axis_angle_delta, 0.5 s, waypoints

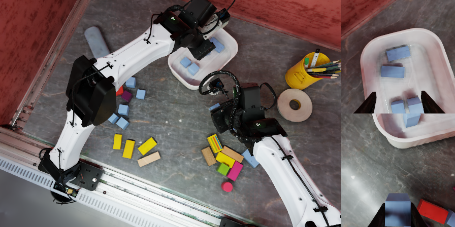R 342 -76 82, 31 37 -88, 77 -64 1, 29. L 539 41 107, 47 -30 -83, -61 -79 -6, 59. Camera 125 13 786, 21 7 -97, 35 -94 1

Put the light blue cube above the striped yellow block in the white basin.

right position: 10.3 7.2 5.2; rotation: 0.80 -0.60 -0.03 6.7; gripper: 1.8
left position: -14.6 10.4 0.5; rotation: 0.51 0.41 -0.76 37.8; gripper: 4.8
